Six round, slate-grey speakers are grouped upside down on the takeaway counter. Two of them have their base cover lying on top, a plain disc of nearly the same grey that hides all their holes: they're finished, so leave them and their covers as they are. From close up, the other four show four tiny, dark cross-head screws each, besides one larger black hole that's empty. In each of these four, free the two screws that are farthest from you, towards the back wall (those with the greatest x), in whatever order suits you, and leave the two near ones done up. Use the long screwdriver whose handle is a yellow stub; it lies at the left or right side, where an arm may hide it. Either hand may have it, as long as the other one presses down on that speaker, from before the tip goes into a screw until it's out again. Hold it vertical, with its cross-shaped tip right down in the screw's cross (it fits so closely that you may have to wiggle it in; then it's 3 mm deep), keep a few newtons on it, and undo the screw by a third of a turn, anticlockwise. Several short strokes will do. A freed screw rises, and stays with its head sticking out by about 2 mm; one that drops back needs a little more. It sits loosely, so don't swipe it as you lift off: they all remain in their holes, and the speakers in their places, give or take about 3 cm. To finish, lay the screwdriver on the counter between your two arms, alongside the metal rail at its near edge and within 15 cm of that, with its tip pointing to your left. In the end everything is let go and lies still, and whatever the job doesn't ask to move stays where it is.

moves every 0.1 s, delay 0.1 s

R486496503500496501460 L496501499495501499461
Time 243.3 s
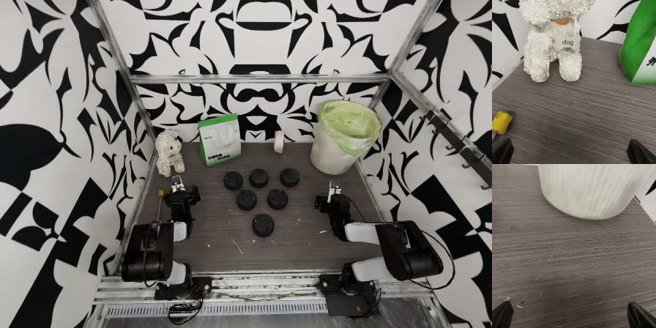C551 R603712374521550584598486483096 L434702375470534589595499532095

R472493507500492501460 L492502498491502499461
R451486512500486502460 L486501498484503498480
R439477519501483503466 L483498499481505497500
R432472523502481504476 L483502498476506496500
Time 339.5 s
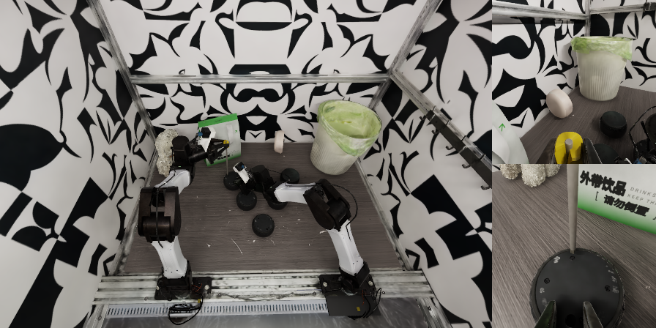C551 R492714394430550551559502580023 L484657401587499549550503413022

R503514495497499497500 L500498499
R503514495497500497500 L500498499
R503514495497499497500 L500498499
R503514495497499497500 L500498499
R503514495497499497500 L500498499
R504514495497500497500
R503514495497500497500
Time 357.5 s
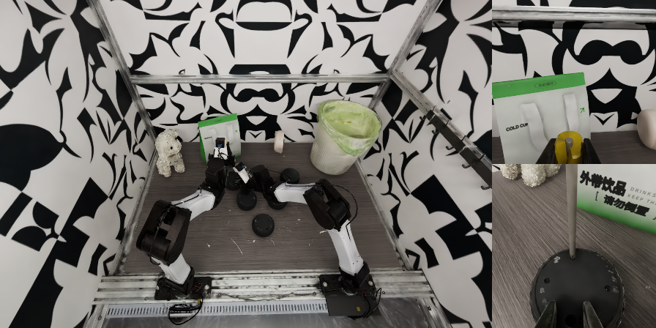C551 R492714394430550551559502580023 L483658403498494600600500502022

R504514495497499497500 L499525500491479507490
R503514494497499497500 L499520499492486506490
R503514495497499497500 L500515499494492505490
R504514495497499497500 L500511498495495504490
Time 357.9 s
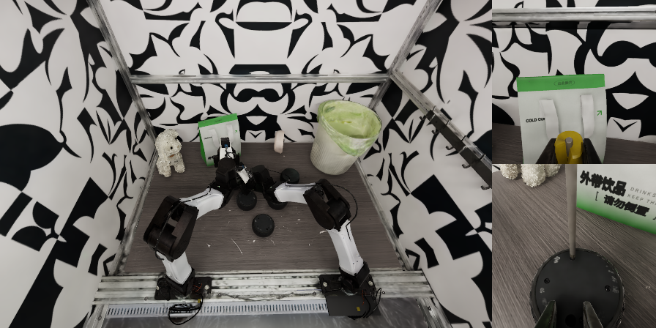C551 R492714394430550551559502580023 L482658403483494598599500517022

R503514495497499497500 L502508498496497504490
R503514494497499497500 L501455496505498499490
R503514495497499497500 L500404493514498494490
R504514495497499497500 L501437495508498498490
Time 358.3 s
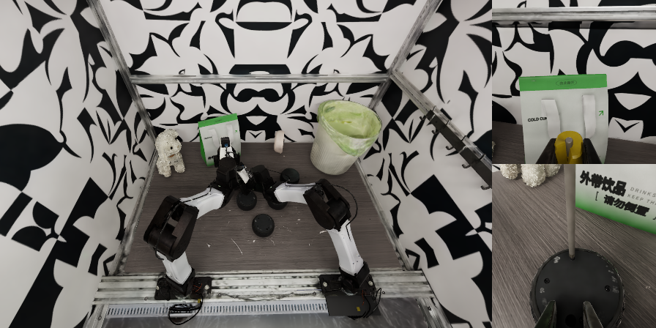C551 R492714394430550551559502580023 L483655404482494598598500518022

R504514495497500497500 L500483493500499502490
R503514495497499497500 L507517494495506506490
R503514495497499497500 L517526499493513507490
R504514495497499497500 L524511500497521506490
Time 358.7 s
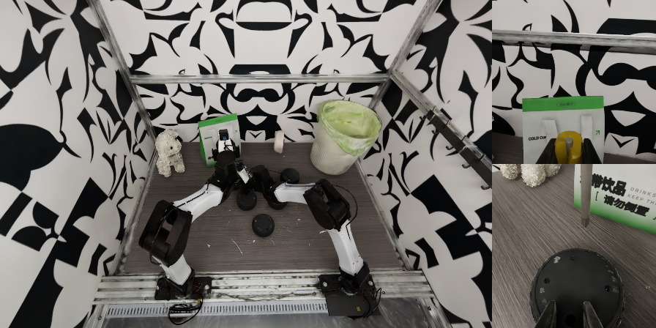C551 R492714394430550551559502580023 L483650403485493599599499515022

R504514495497499497500 L527499500501527504490
R503514495497499497500 L525497498502530503490
R503514495497499497500 L525494496503531502490
R503514495497500497500 L526491494504531501490
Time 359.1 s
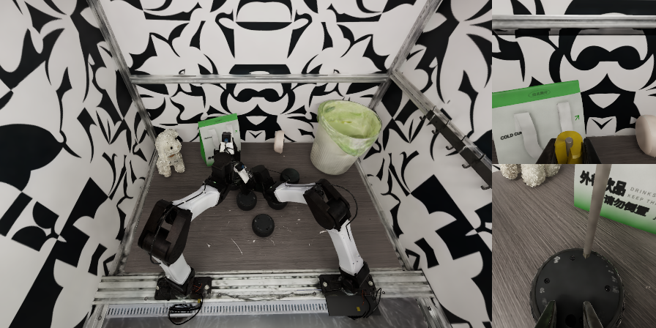C551 R492714394430550551559502580023 L489654405510496599600502490022

R504514495497500497500 L526490492505531501490
R503514495497499497500 L520497493504525501490
R504514495497499497500 L514506495503519501490
R503514495497499497500 L511504496503512501490
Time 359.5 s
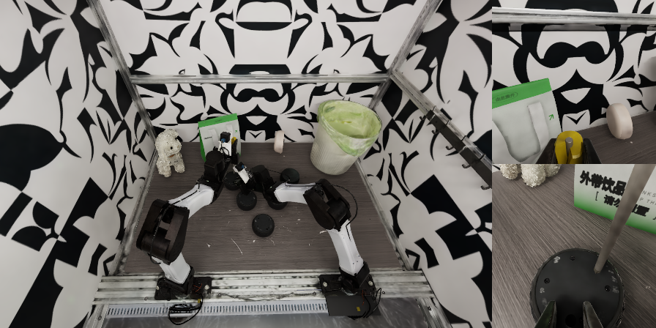C551 R492714394430550551559502580023 L493655404533496594594501467022

R503514495497499497500 L509501497503507501490
R504514495497500497500 L507493496504504500490
R504514495497500497500 L504491497505502500490
R503514495497499497500 L503491497505501500490
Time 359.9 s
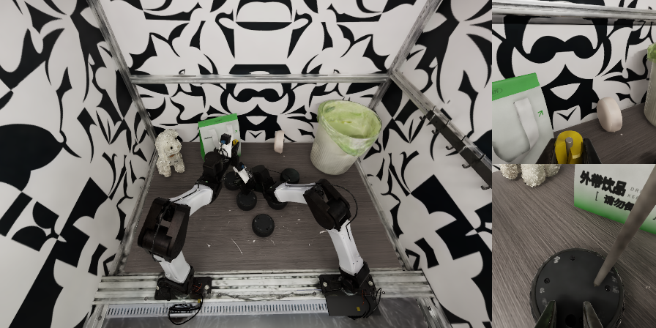C551 R492714394430550551559502580023 L494658404538497592592501462022

R504514495497499497500 L502491498504501500490
R504514495497499497500 L502492498504501500490
R503514495497499497500 L502494498
R503514495497499497500 L501496499
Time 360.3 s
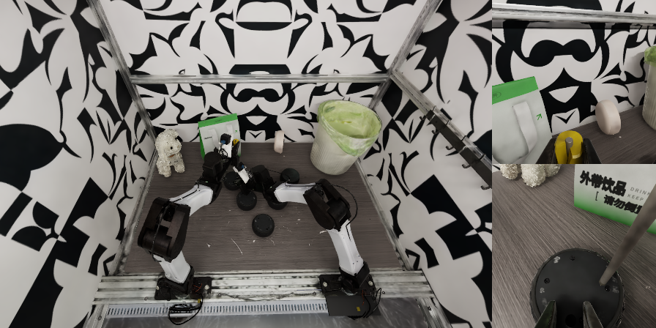C551 R492714394430550551559502580023 L494656404539494592592501461022

R504514495497500497500 L500498499
R504514495497500497500
R503514495497499497500
R504514495497499497500
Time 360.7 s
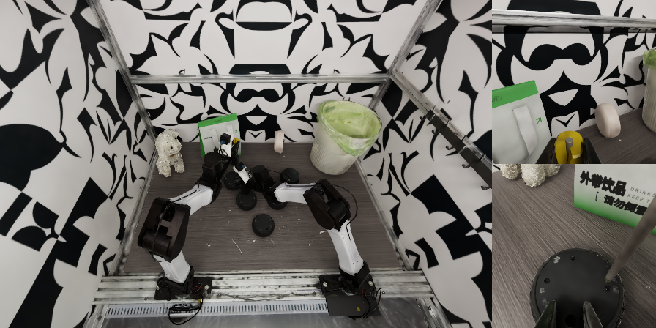C551 R492714394430550551559502580023 L494656403539493592592502461022

R503514495497499497500
R503514495497499497500
R501500500500500500500 L500496500499500501490
R498486505504500503500 L501491500
R497482506505500504500 L501490500498500501490
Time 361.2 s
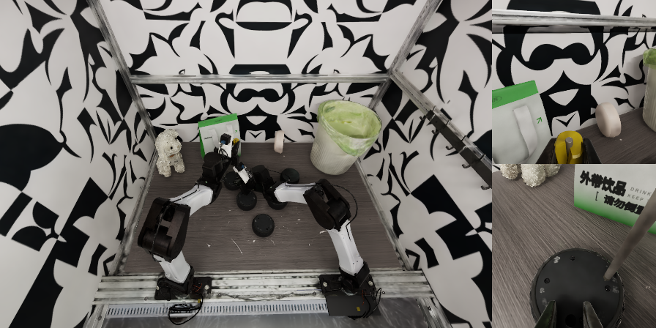C551 R492714394430550551559502580023 L494656403539494592592503461022

R495468509507501506500 L494485497499500499490
R494453513510501509500 L487479495
R492439517513501511500 L483473492502501497490
R492439517513501511500 L484476494502500497490
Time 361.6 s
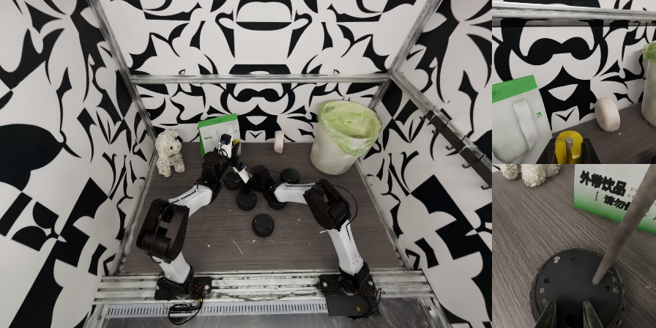C551 R492714394430550551559502580023 L493655402540495592592503460022

R490431519516501514522 L481485494
R490431518516501514522 L488494495
R490431518516501514512 L492498496
R489422521519501518500 L487496495498499498490
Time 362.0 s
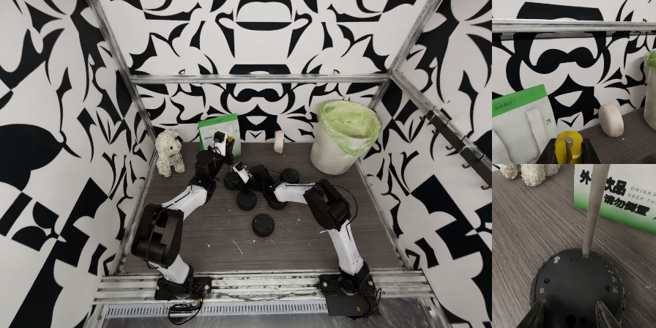C551 R492714394430551550559502580044 L489652402540494592592503460022

R488422520519501518500 L489494494499499497490
R488423520519501517500 L490494495499499497490
R490426519518501516500 L494493497
R490427518518501516500 L496493497
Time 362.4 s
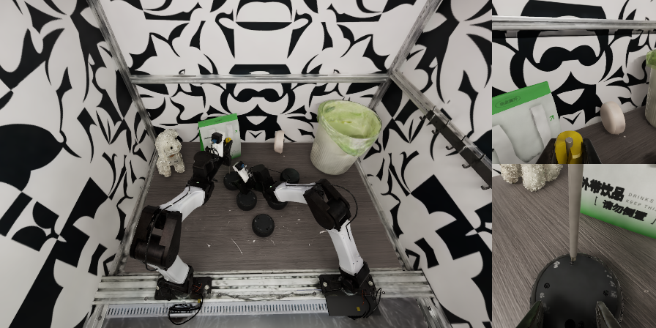C551 R491713395429549551560502580044 L487653401539494592592503461022

R490427518517501516500 L496493497
R490428518517501515500 L496493498
R490424518519501518500 L496494498
R489425516521500520500 L497497499
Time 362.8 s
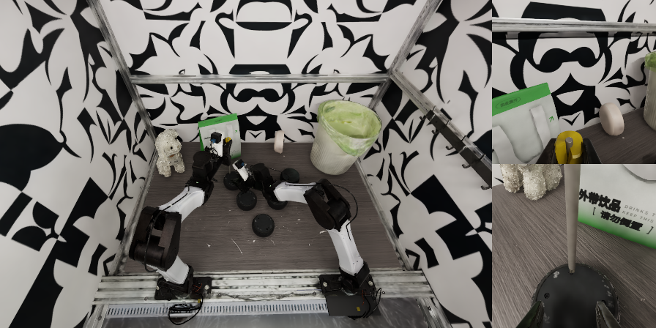C551 R489706397427542554560500580044 L486651400539493592592501461022

R489434512520500521500
R489446510518499520500
R487455510516499518500
R485463512515499517500
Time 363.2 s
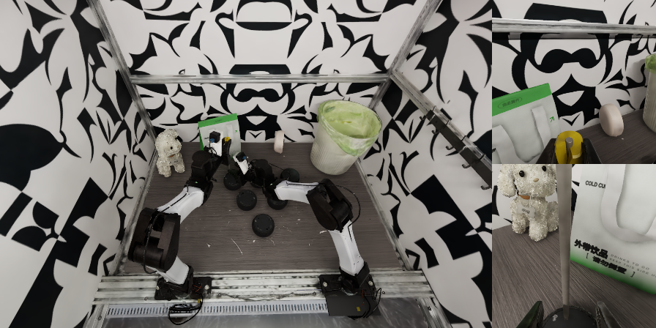C551 R486691400423522559560499580044 L486651400539494592592500461022

R482476514512499513500
R482493513508499509500
R487517505501498502500
R492530498497498498500
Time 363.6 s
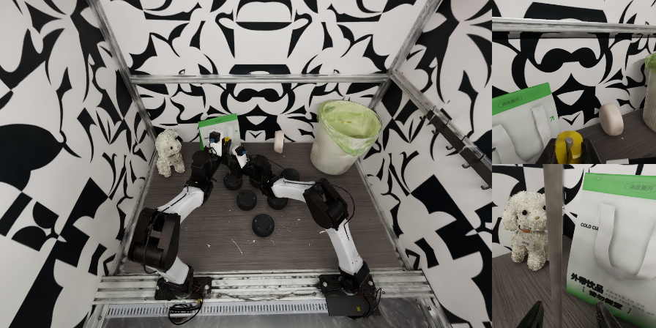C551 R482685405421511561561498579044 L486651400539494592592500461022

R496535494495498496500
R497530495496498497500
R497534494495498496500
R498537494495498496500
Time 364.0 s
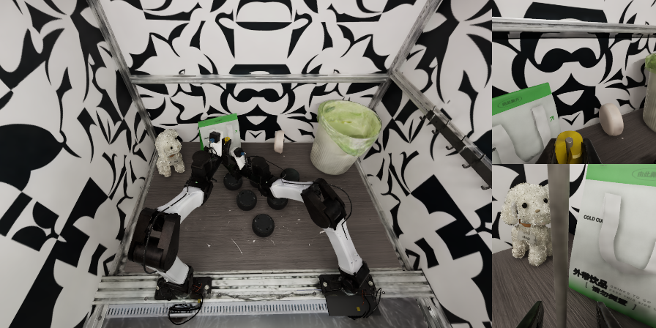C551 R481687404421514560560498580044 L486651400539494592592500461022

R498540493494498495500
R499540493494498495500
R499538492494498496500
R499537493495498496500
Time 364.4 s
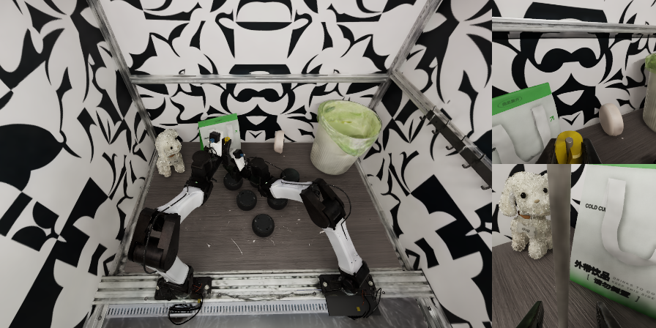C551 R482691404421518559560499580044 L486651400539494592592500461022

R499536493495498496500
R499536493495498496500
R499534493496498496500
R499531493496498497500
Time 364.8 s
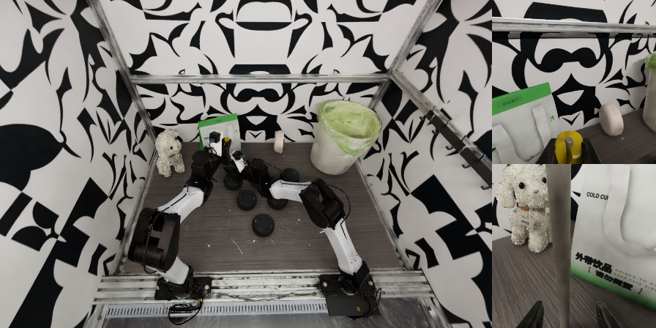C551 R482694403422521559560500580044 L486651400539494592592500461022

R498529493497498498500
R499527494497498498500
R499526494498498498500
R499526494498499498500
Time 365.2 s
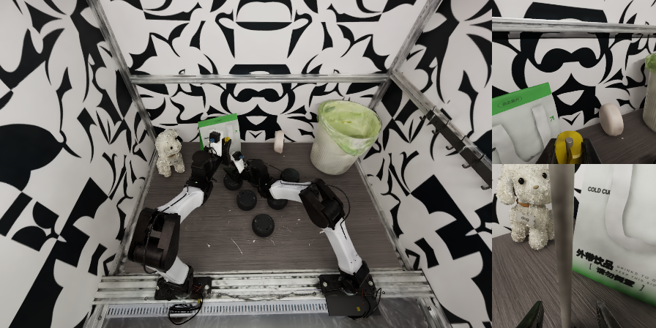C551 R482695403422522558560500580044 L486651400539494592592500461022

R499526494498499498500
R498521495
R499509498
R499496501
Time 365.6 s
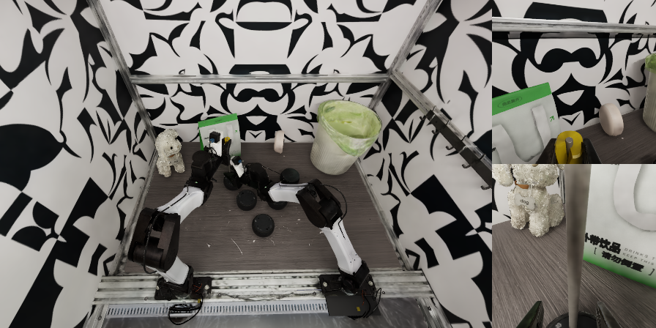C551 R482704401422528557559501581044 L486651400539494592592500461022

R499489502503500503500
R500491502502500502500
R500494501
R501496501
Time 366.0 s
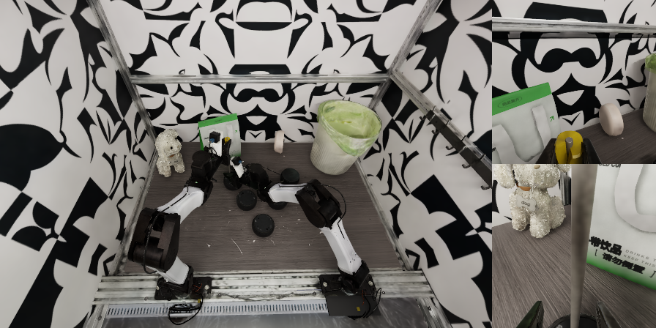C551 R481703401422525557559501581044 L486651400539494592592500461022

R501497501
R501497501
R501497501
R500497501
R500497500
R500497500
R500497501
R500497501
R500498500
R500497500
R500498500
R500498500
R500497500
R500497501
R500497501
R500496501
R499496500501500501460
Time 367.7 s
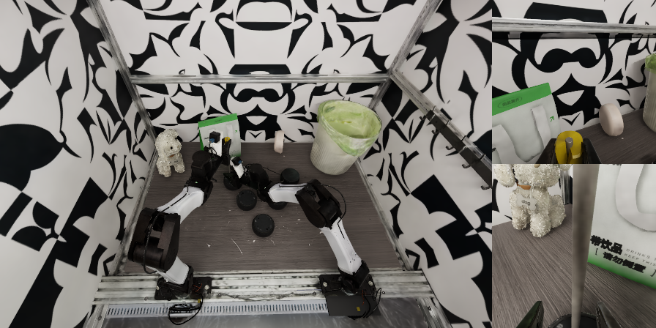C551 R481703401422525557559501581044 L486651400539494592592500461022

R500496500501500501460
R500496500501500501478
R500496500502499500495
R499496500502499500495
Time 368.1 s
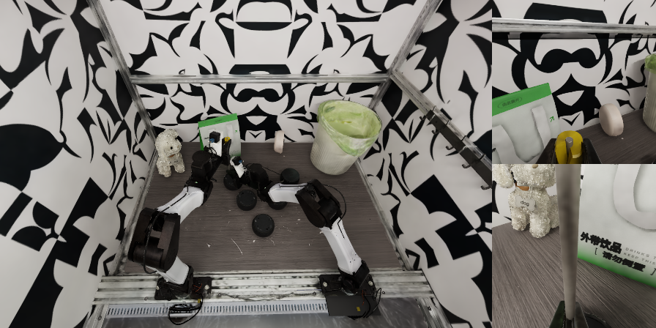C551 R482703401422525557559503580006 L486651400539494592592500461022

R499496500
R499497500
R499497500
R499497500
R499497500
R499497500
R499497500
R499497499
R499497499
R499498499
R499498499
R499498499
R499498499
R498498499
R498498499
R499498499
R498498499
R498498499
R498498499
R498498499
R498498499
R498498499
R498498499
R499499499
R499499499
R498498499
R499498499 L500501500500500501533
R498498499 L501501500500500501533
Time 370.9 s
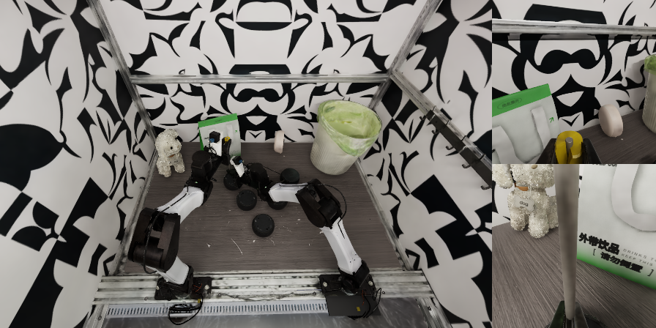C551 R482703402422525557559501581006 L486651400539493592592500461027

L501501500499500501526
R504503504496504501496
R508505508495505501496
R509506508495506500496
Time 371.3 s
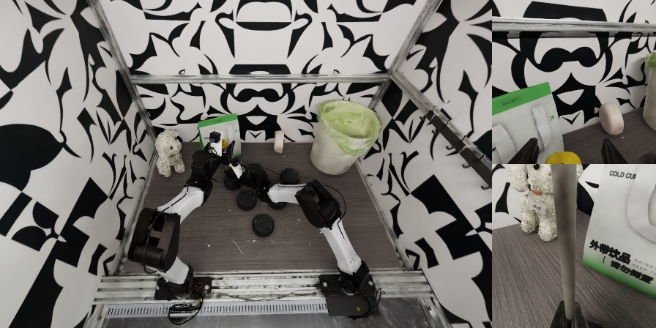C551 R479701399419523554555498584006 L486651400539495592592501461053

R508506507495505500496 L500503500496500501500
R506505505496504500496 L500506501493500503500
R505505504497503499496 L501507501492500503500
R504504503498502499496 L501505500490500504500
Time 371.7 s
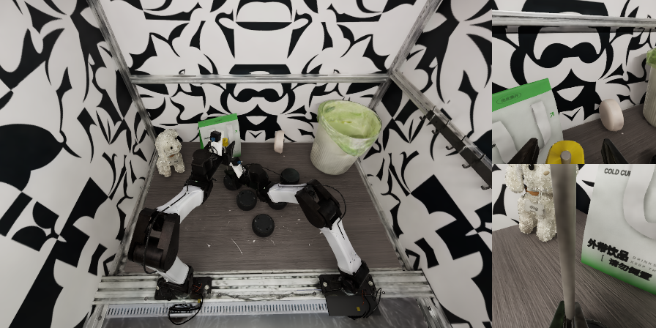C551 R480701400420523555557501582006 L486653401539500592592500461053

R503504502 L501504500488500505500
R502502501 L500496500490500505500
L500490500493500504500
L500494498495500502500
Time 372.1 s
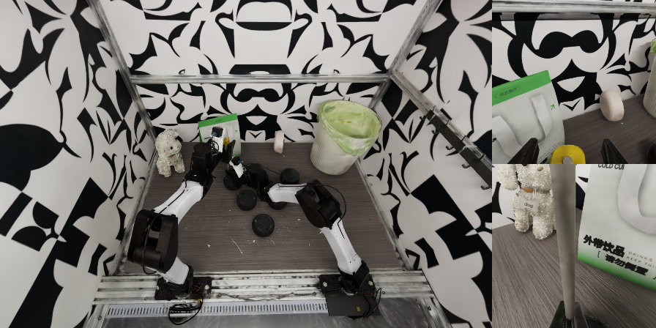C551 R481702401421525556558501581006 L486652402539509592592500461053

L500500497496499501500
L500503496
L500501497
L500498497
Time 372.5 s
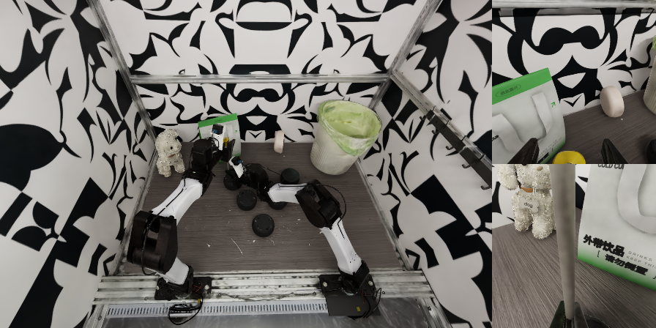C551 R481702401421525556558501581006 L486652402538513591592500461053

L501496497
L501496497
L500497498
hold
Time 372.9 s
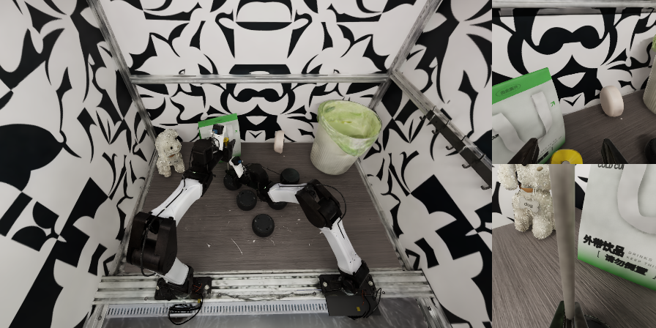C551 R481702401421525556558501581006 L487650402538513591592500461053

hold
L499502501
L499502501
L500502501
L500502500
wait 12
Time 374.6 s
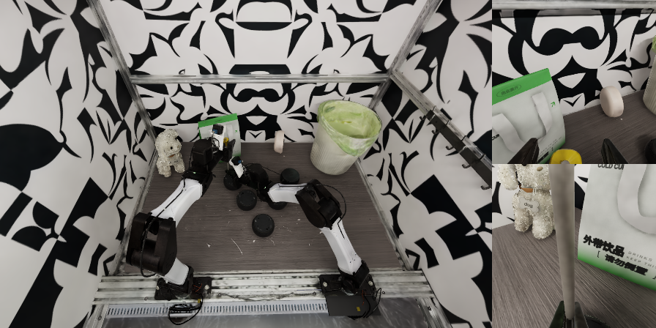C551 R481702401421525556558501581006 L486651402538513592592500461053

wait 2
L498499499
L496498497
L496498497
L498497497
L498495498
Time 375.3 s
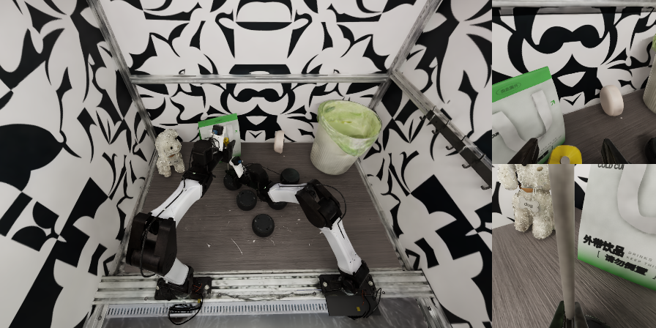C551 R481702401421525556558501581006 L486651401538513591592500461053

L498496498
L498496498
L498496498
L498497498
L498498499
hold
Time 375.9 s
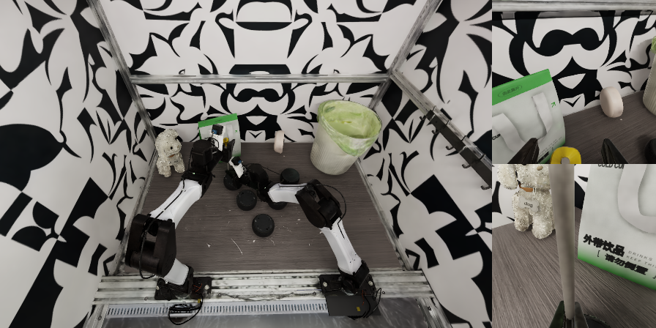C551 R481702401421525556558501581006 L486650401538512592592500462053

L499502500
L500503500
L500502500
L500502500
L501502500
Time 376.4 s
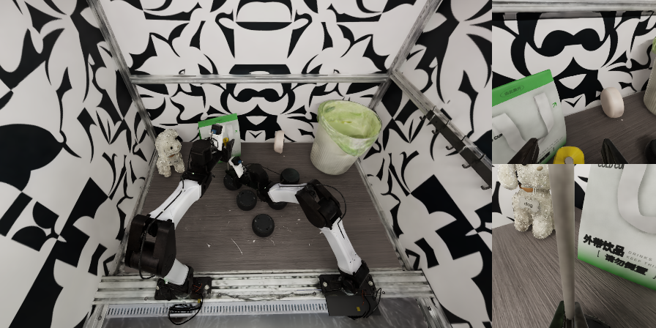C551 R481702401421525556558501581006 L485650401538512592593500462053

hold
hold
hold
L501500500501501500460
L501500500500501500460
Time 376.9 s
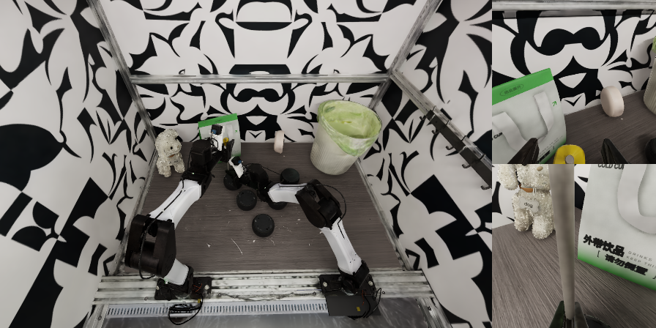C551 R481702401421525556558501581006 L486650401538513592592500462035

L501500500500501501465
L500500500500500500478
L500500500500500500478
L500500500500500500478
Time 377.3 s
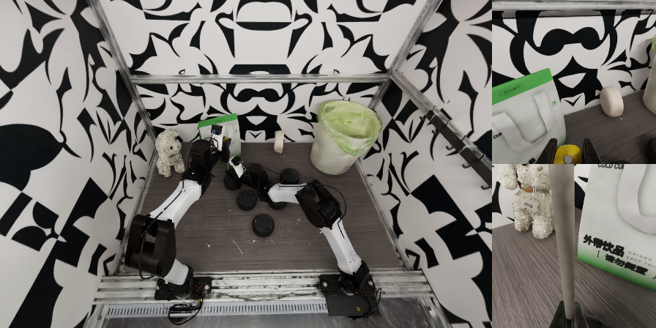C551 R481702401421525556558501581006 L486650401538513592592500462023

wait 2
R500500500500500500518
R500500500500500500518
R500500500500500500513
R500502500
R500504500
